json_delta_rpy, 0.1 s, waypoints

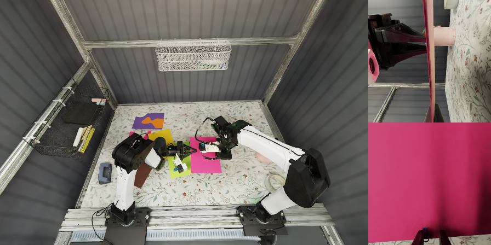R 249 -133 121, 2 15 -99, 100 -7 1, 18. L 287 -13 106, 0 -100 -1, -1 1 -100, 0. Camera -79 23 821, 62 2 -79, -1 -100 -3

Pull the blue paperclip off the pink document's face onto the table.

{"right": {"position": {"x": -4.1, "y": -4.0, "z": -19.5}, "rotation": {"roll": -0.5, "pitch": 1.0, "yaw": -0.1}, "grip": 0.21}, "left": {"position": {"x": 0.0, "y": 0.0, "z": 0.1}, "rotation": {"roll": -0.3, "pitch": 0.3, "yaw": 0.1}, "grip": 0.00}}
